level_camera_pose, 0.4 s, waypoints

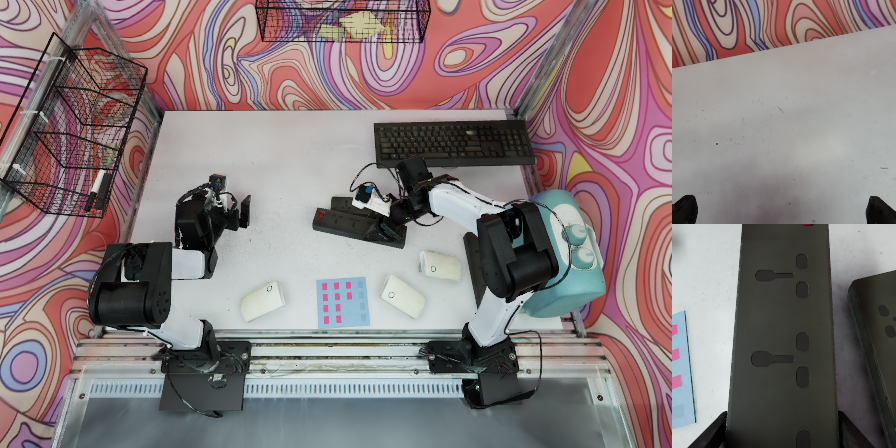R 76 873 443, -66 75 -1, 20 20 96, 56. L -280 850 528, 16 34 93, 97 10 -20, 92. Camera 945, -1 89 46, 100 1 0
R519718361434575499520520596056 L430712382516534593597510480092

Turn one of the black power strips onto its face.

R510710365423563505540543581015 L439705380539520590584532456092
